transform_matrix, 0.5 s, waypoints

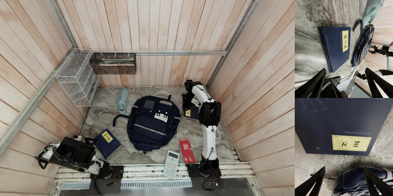R 463 -266 60, 0 9 -100, -98 20 2, 89. L 132 394 98, 52 -55 -65, 45 -47 76, 93. Camera -117 52 888, 63 -1 -78, -2 -100 0
right matrix: -0.201 -0.980 -0.003 0.463 -0.976 0.200 0.087 -0.266 -0.085 0.021 -0.996 0.060; gripper: 0.089
left matrix: 0.724 0.449 0.523 0.132 0.689 -0.466 -0.554 0.394 -0.005 0.762 -0.647 0.098; gripper: 0.093

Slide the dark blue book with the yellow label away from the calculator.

right matrix: -0.207 -0.978 -0.005 0.483 -0.975 0.206 0.089 -0.266 -0.086 0.023 -0.996 0.026; gripper: 0.069
left matrix: 0.723 0.452 0.523 0.133 0.691 -0.466 -0.553 0.395 -0.006 0.761 -0.649 0.098
